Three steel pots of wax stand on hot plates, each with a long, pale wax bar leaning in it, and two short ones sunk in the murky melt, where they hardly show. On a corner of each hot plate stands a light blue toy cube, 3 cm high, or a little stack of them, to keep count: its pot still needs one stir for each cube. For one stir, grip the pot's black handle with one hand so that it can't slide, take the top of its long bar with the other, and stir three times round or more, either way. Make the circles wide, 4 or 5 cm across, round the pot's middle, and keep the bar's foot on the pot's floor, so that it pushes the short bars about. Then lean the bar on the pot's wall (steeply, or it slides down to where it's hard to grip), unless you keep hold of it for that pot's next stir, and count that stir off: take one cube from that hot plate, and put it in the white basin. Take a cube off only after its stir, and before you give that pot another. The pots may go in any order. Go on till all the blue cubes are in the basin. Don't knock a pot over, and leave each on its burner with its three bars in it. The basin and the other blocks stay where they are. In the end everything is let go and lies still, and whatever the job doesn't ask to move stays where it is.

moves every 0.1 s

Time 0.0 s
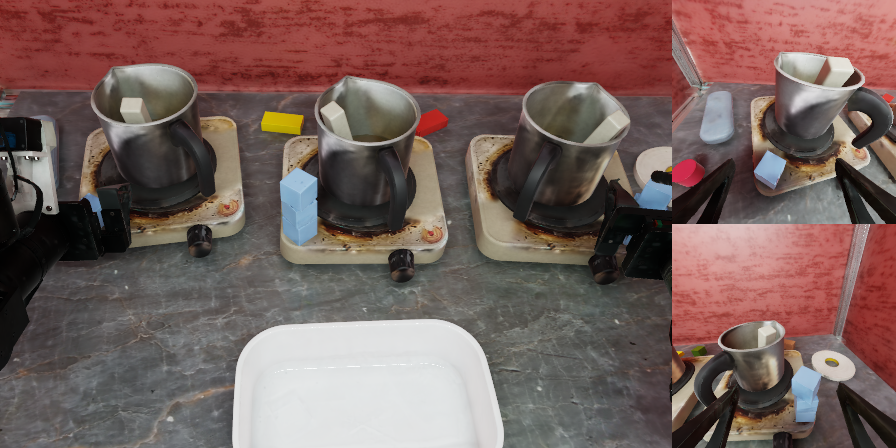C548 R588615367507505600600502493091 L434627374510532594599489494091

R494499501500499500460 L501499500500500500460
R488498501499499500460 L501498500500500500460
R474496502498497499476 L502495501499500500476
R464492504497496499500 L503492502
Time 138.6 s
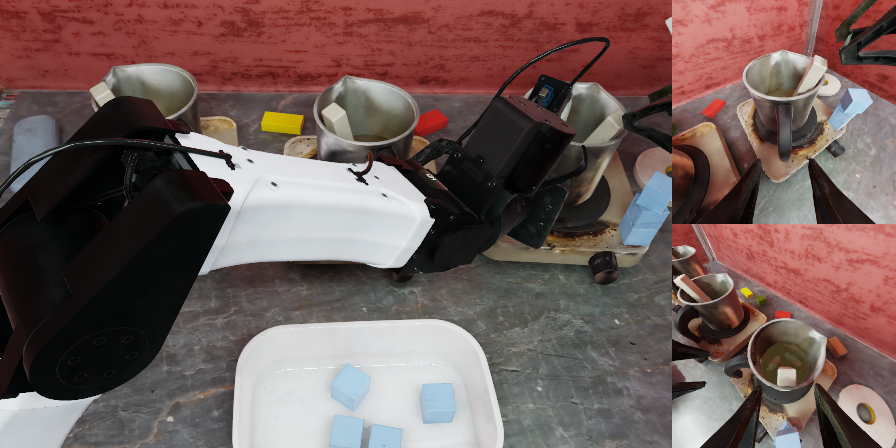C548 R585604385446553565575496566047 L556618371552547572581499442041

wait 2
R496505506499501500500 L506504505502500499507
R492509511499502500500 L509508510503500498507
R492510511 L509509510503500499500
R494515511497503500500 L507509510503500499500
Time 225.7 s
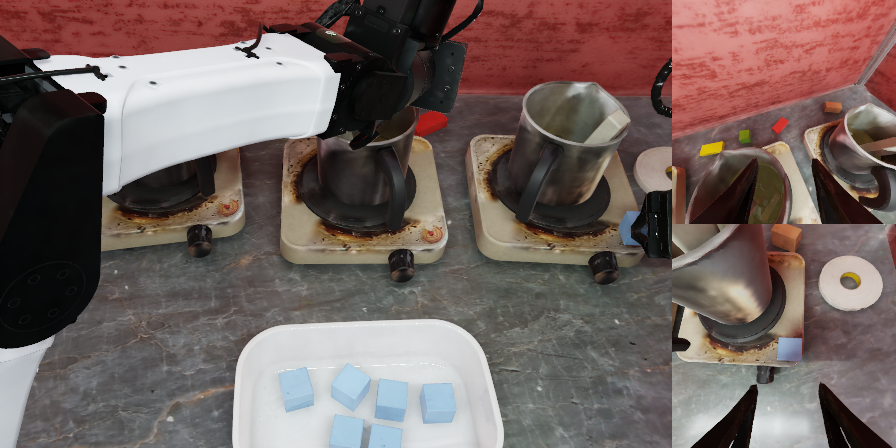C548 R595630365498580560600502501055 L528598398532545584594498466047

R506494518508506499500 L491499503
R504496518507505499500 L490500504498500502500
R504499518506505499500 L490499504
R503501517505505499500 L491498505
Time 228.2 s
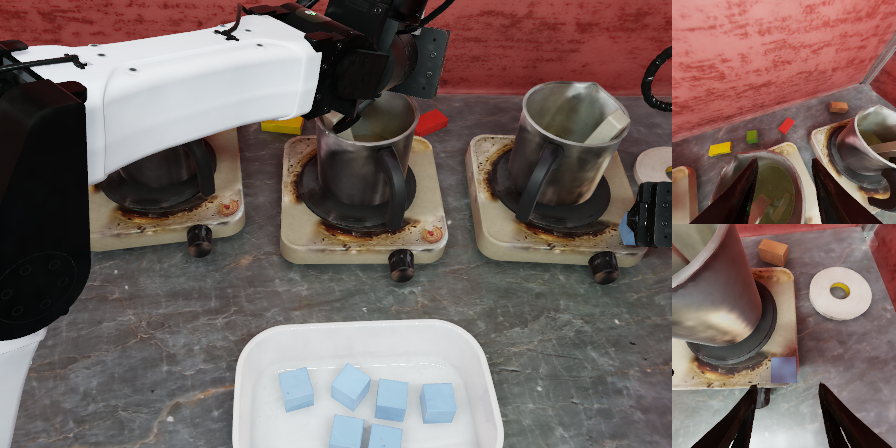C548 R596631371504576565600501493055 L524597400531546583594499466047

R499513506
R499514507
R499512508
R498509508
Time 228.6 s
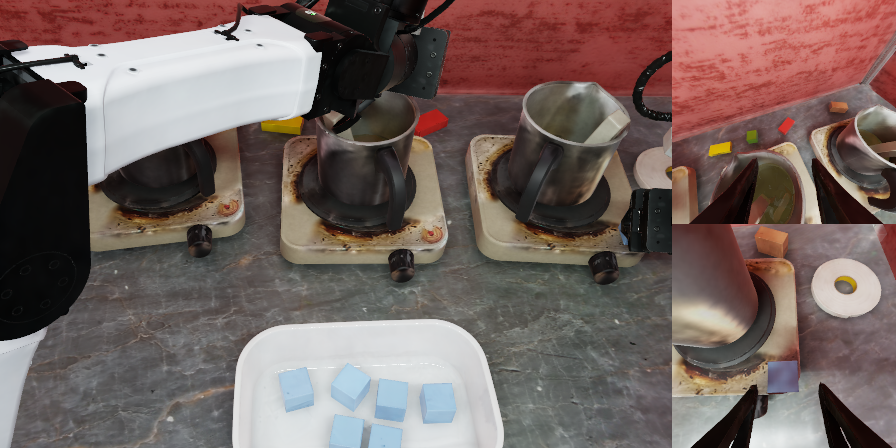C548 R596636372504578563600501493055 L524597400531546583594499466047

R498508508
R498508506
R498508505
R498508505
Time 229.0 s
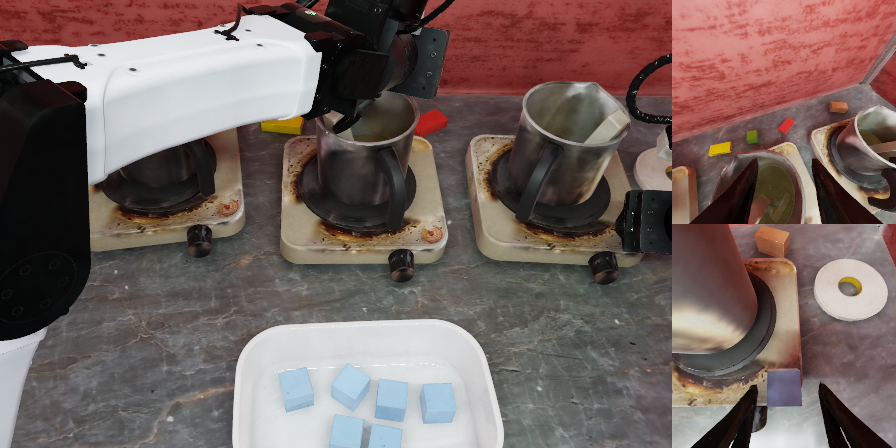C548 R596638374503577564600501494055 L524597400531546583594499466047

R498509505
R498508503
R498505502
R498503501
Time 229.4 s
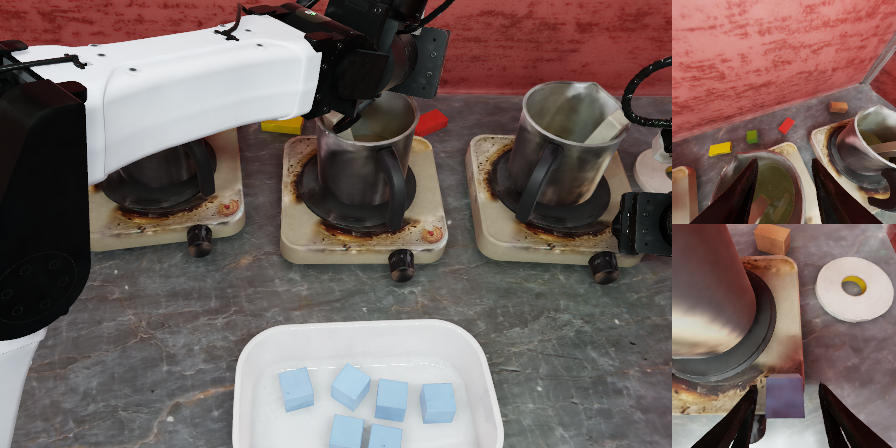C548 R596640375503577564600501494055 L524597400531546583594499466047

R498502500
R498503499
R498503499
R498504498
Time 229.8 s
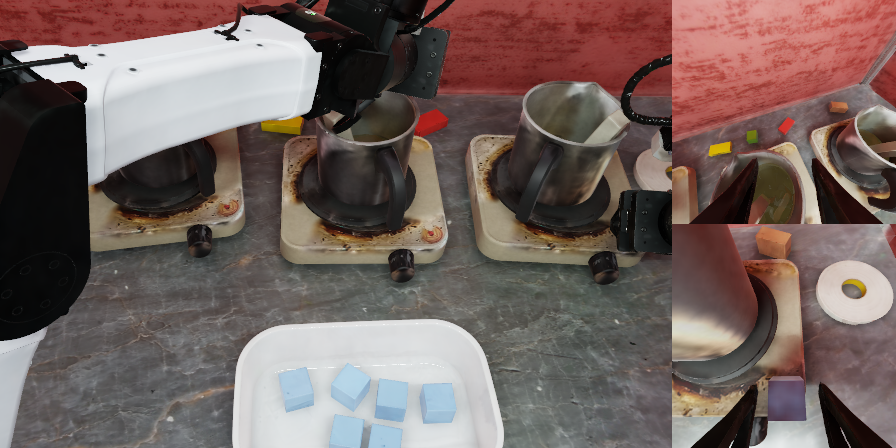C548 R596639376503576565600501494055 L524597400531546583594499466047

R499504498
R500504497
R500504497
R500504496
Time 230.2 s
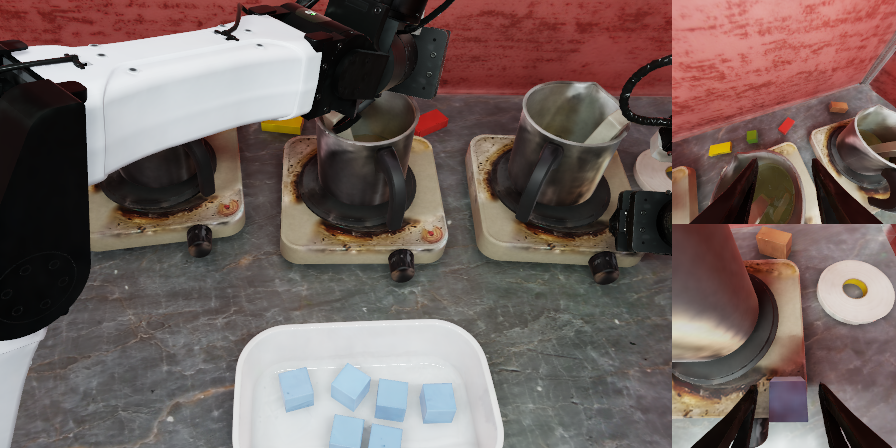C548 R595640376503576565600501494055 L524597400531546583594499466047

R500503497
R500502498
hold
hold
hold
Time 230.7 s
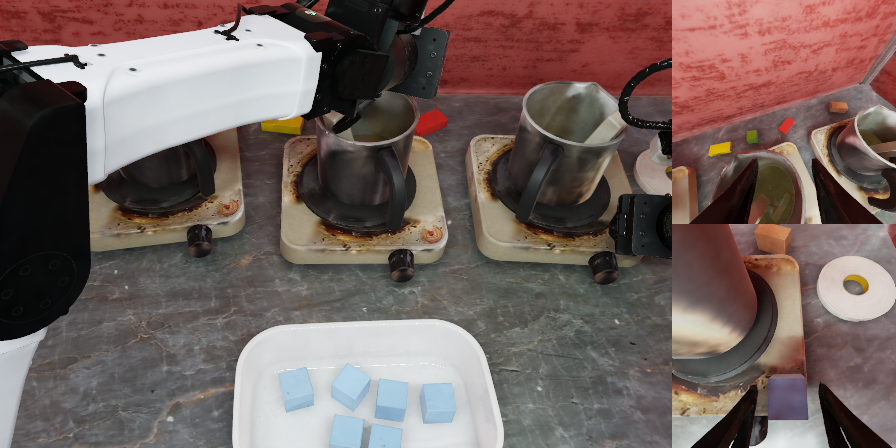C548 R596640375503577564600501494055 L524597400531546583594499466047

R500500500500499500460
R500500500500499500460
R500499500500499500477
R500500500500499500485
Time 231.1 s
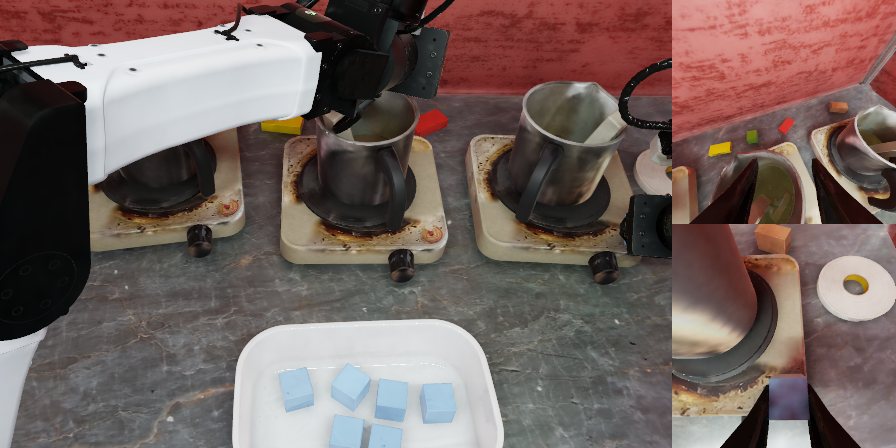C548 R596640375503577564600501494029 L524597400531546583594499466047

R500500500500499500485
R500500500500499500485
R500494500
R501488500
R498479499500498499490
R496470498
R485464492500493499490
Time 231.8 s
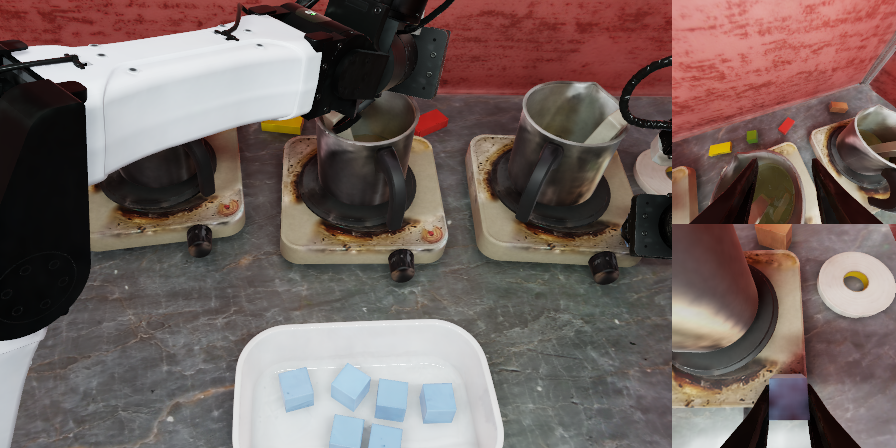C548 R595639374503578562600501494029 L524597400531546583594499466047

R475459489502490499490
R476467490502490499490
R470475486500488499490
R468482481499487499490
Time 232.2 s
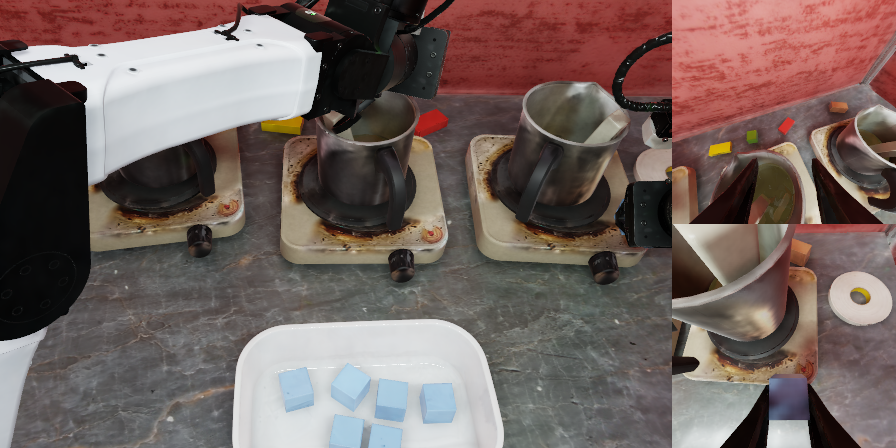C548 R588630370498577564600499504029 L524597400531546583594499466047

R461483477498484499490
R470486481499488500490
R470490479498486500490
R468494476498485499490
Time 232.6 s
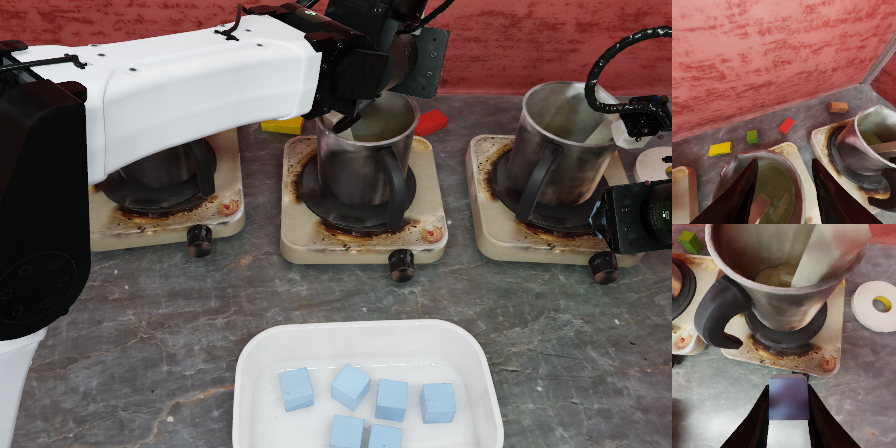C548 R578627365491577563599498517029 L524597400531546583594499466047

R464494473498483499490
R460491473498480499490
R460490474498479499490
R466493477498482500490
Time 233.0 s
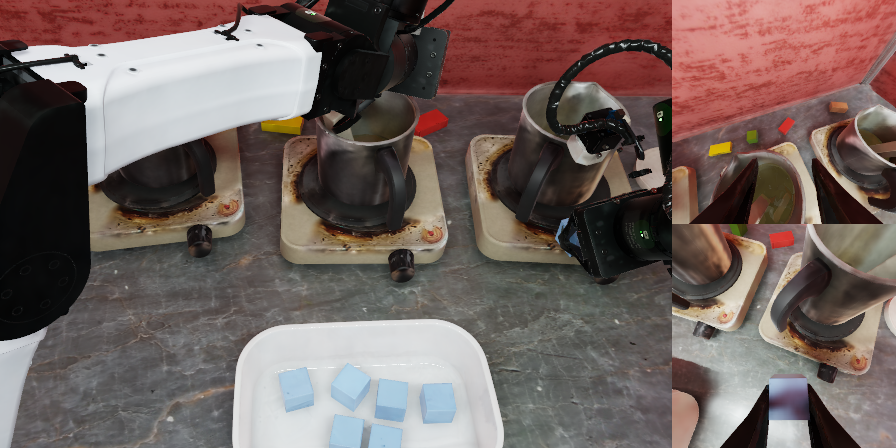C548 R566625358480579559593497536029 L524597400531546583594499466047

R465494475498481500490
R464494474498479499490
R468495476498482499490
R467495476498480499490
